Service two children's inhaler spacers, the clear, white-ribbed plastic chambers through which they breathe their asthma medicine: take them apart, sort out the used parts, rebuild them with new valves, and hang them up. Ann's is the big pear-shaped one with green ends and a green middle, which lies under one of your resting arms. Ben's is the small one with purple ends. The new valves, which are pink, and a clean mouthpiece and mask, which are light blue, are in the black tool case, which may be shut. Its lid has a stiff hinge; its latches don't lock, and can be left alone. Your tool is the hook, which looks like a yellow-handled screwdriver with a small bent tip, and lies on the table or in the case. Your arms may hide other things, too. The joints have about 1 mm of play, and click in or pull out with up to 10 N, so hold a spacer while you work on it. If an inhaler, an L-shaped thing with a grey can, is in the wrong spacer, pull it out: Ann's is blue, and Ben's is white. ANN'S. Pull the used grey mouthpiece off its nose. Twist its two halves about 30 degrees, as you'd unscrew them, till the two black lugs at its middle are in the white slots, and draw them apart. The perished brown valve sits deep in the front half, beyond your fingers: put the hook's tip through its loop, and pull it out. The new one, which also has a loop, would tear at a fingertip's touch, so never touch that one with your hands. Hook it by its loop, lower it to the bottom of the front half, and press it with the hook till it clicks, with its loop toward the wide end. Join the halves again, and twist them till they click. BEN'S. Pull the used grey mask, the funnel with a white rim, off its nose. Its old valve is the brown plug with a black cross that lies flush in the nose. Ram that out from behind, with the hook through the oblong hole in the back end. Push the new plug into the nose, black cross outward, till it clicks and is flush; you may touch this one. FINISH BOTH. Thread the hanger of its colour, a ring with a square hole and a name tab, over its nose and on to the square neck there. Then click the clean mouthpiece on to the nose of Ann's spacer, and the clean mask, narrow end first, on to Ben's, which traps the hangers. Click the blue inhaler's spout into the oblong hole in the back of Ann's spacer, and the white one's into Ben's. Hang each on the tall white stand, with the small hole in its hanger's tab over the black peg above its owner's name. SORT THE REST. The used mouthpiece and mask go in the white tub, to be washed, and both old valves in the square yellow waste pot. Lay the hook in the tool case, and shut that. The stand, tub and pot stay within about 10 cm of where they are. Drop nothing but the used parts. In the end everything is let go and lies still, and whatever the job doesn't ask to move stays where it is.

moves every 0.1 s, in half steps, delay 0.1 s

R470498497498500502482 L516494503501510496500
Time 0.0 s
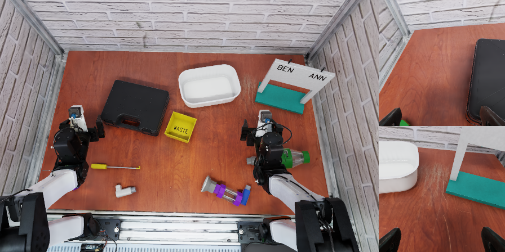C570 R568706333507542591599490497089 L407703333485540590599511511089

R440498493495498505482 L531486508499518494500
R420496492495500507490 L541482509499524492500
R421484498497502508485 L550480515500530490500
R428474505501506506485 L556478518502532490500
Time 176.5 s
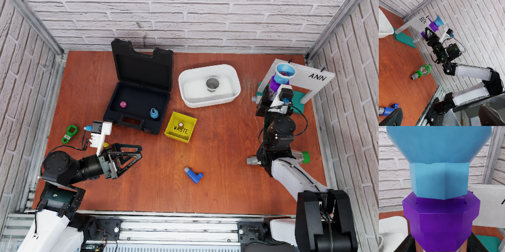C570 R576674351519504598598500481046 L467657289594503535519412457086

R549450501521524496490
R543448500521520498490
R539444499521518498490
R537444498520518500490
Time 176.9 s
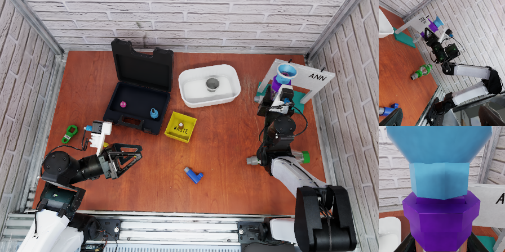C570 R577675351522503598598499478046 L467657289594503535519412457086

R537444498520518500490
R537446498520518500490
R533448498520516500490
R522456500516512501490
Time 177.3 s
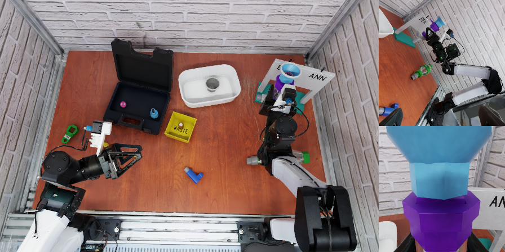C570 R580672351526500597597499474046 L467657289594503535519412457086

R510474500510506500490
R504490501
R500500500
R498506500
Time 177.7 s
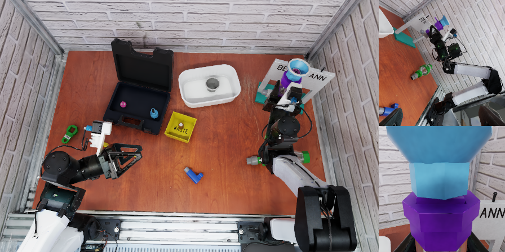C570 R583667351530493595595501470046 L467657289594503535519412457086

R498508500
R498506500
R498506500
R498506500
R498506500
R498506500
R498506500
R498506500
R500506500
R500504500
hold
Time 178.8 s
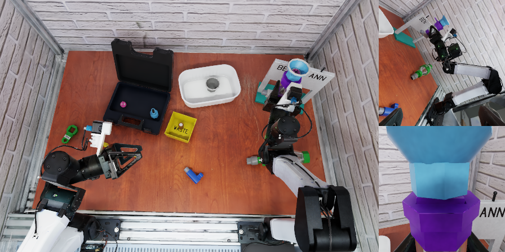C570 R583667351530494595595501470046 L467657289594503535519412457086

hold
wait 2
R503504515
R508506532
R506506532
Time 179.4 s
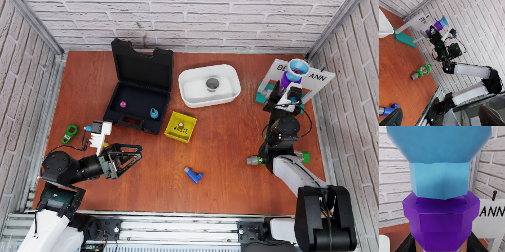C570 R583669352530495595595500470046 L467657289594503535519412457086

R506500536
R502494533
R503492537
R501492527
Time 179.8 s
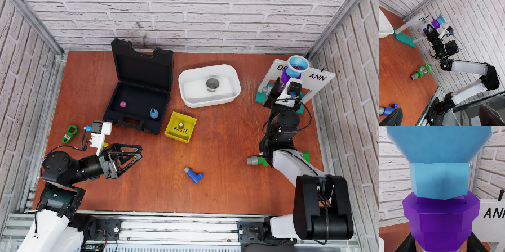C570 R585670357531496595595500469046 L467657289594503535519412457086

R500492522
R500490520
R502488525
R504492525
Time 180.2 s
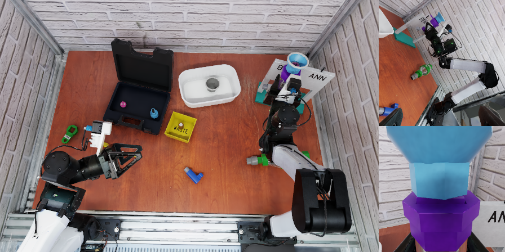C570 R585671360530496595595500469046 L467657289594503535519412457086

R502492523
R502492521
R499490516
R498488512
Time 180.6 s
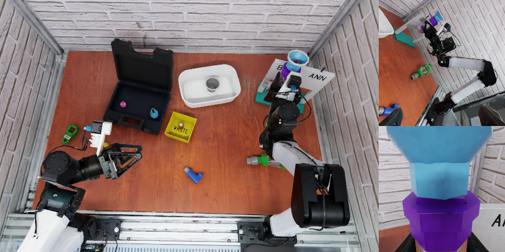C570 R586672362530497595595499469046 L467657289594503535519412457086

R499488508
R499488508
R499488508
R499488508
R499488506
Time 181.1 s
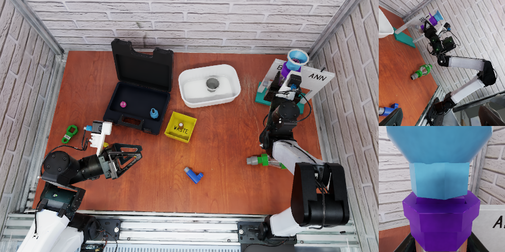C570 R586672363530496595595500470046 L467657289594503535519412457086

R497490504
R500494502
R500496500
hold
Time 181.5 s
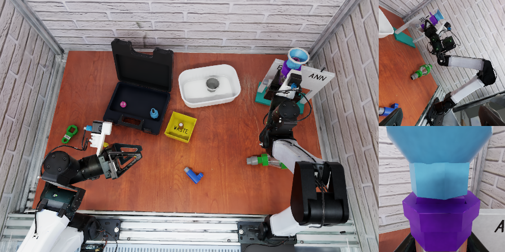C570 R586670363530494595595500470046 L467657289594503535519412457086

hold
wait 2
R500514500
R500528498
R500538498
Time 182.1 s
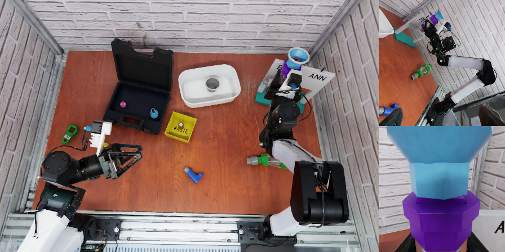C570 R586670364530494595595500470046 L467657289594503535519412457086

R501544496
R501538494
R501534492
R500532490
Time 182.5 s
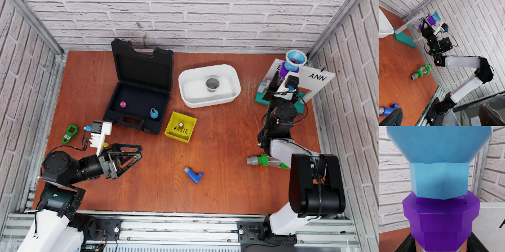C570 R586675365530493595595501470046 L467657289594503535519412457086

R500534490
R500540490
R499542492
R499542492494500501490
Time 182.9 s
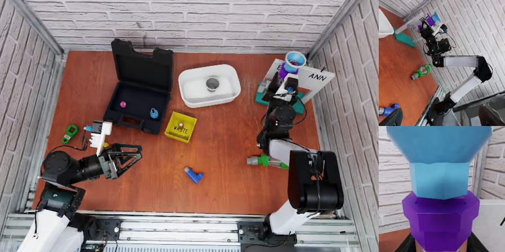C570 R586676364530491595595501470046 L467657289594503535519412457086

R499538492492500501490
R499536492492500501490
R500534490490500500490
R500534490490500500490
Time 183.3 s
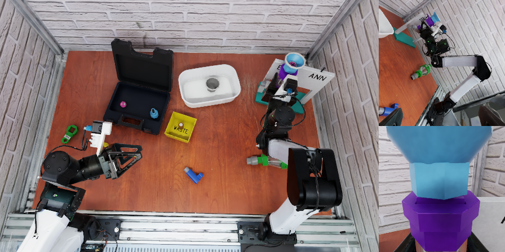C570 R586676365530490595595501470046 L467657289594503535519412457086

R499534492489500502490
R499532492492500501490
R499526494492500501490
R501518496
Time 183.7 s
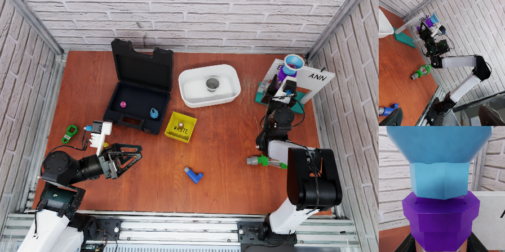C570 R586679364530492595595501470046 L467657289594503535519412457086

R500508498
hold
hold
R500502500498500502514
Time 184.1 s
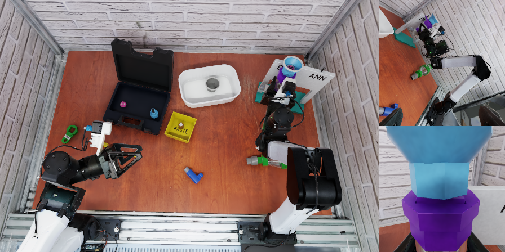C570 R586680363530493595595500470046 L467657289594503535519412457086

hold
hold
R500500500500500500489
R500500500500500500489
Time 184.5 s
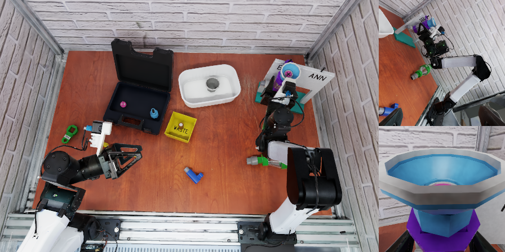C570 R586681363530494595595501470054 L467657289594503535519412457086

R500500500500500500493
hold
hold
hold
R500500500498500500516
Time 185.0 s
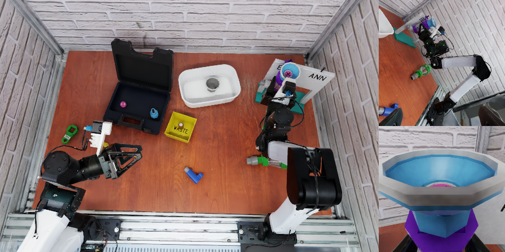C570 R586681363530494595595501470048 L467657289594503535519412457086

R500502500498500500516
R500500500500500500510
hold
hold
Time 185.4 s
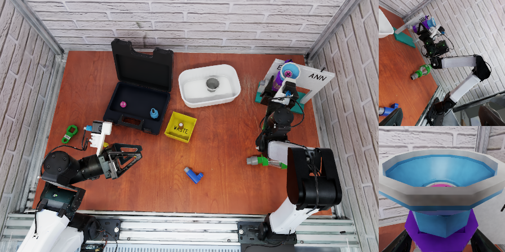C570 R586681363530494595595501470063 L467657289594503535519412457086

hold
R491506472
R482514444
R483510446
R482500444504500501500
R480494440506500503500
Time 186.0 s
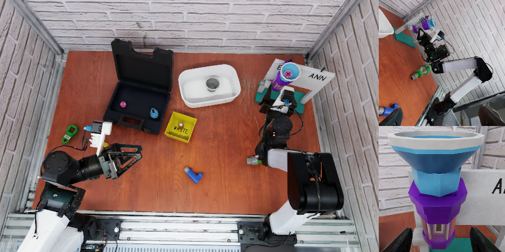C570 R584684356529497596596500471063 L467657289594503535519412457086

R487512437494502513500
R497522447484502521500
R507528461477504528500
R511544463468504533500
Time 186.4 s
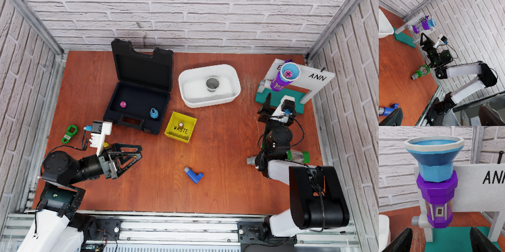C570 R583683347528501596596507472063 L467657289594503535519412457086

R508556465463502534500
R507564463461502534500
R505564460461504534500
R501564460461504534500
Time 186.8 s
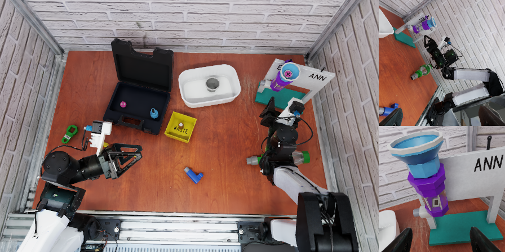C570 R584685342528516595593519469063 L467657289594503535519412457086

R499560459462506532500
R499554461462506532500
R495546462464508532500
R494536464466510530500
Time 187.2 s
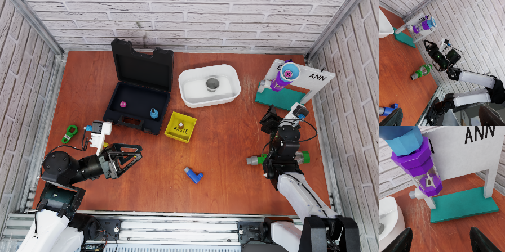C570 R583691335527534590589528463063 L467657289594503535519412457086

R492530464466514530500
R489530461466514530500
R487530459464518530500
R482530454464520528500
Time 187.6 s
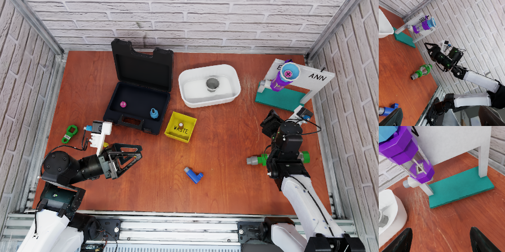C570 R582693330526550583581536454063 L467657289594503535519412457086

R478530451462522528500
R483528448463526526500
R486528445461532524500
R486526443462536522500
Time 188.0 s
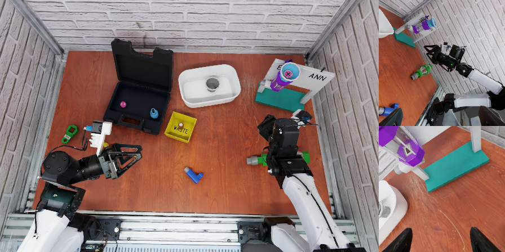C570 R578696324524565572571539441063 L467657289594503535519412457086

R484528440460540519500
R485532436458542517500
R487538435457546515500
R488540431455548510500
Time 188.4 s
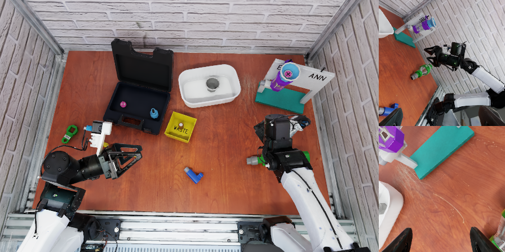C570 R573697319525577559557538427063 L467657289594503535519412457086

R492540432457550504500
R494538432459550501500
R498540433460552497500
R502540433461552493500
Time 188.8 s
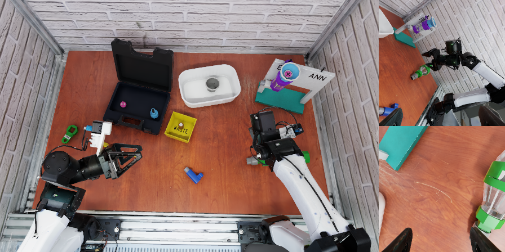C570 R568702311528588539537527411063 L467657289594503535519412457086

R505542436464548487500
R511540437468544484500
R516532444473536483500
R519522453477528482500
